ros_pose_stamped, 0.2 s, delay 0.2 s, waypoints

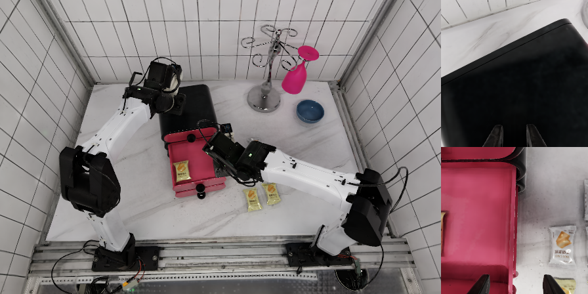R 258 -12 160, 49 16 -85, 19 -98 -8, 47. L 469 149 201, 60 -19 -78, -31 -95 0, 22. Camera -109 22 884, 50 -2 -86, -3 -100 1
right_pose: {position: {x: 0.2576, y: -0.0115, z: 0.1600}, orientation: {x: -0.959, y: -0.083, z: -0.262, w: 0.062}}
right_gripper: {position: 0.0469}
left_pose: {position: {x: 0.4693, y: 0.1494, z: 0.2005}, orientation: {x: 0.931, y: -0.147, z: 0.330, w: 0.051}}
left_gripper: {position: 0.0223}

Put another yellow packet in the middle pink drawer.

right_pose: {position: {x: 0.2043, y: -0.0957, z: 0.0919}, orientation: {x: -0.961, y: -0.084, z: -0.261, w: 0.021}}
right_gripper: {position: 0.0480}
left_pose: {position: {x: 0.4639, y: 0.1491, z: 0.1771}, orientation: {x: 0.941, y: -0.153, z: 0.298, w: 0.046}}
left_gripper: {position: 0.0225}
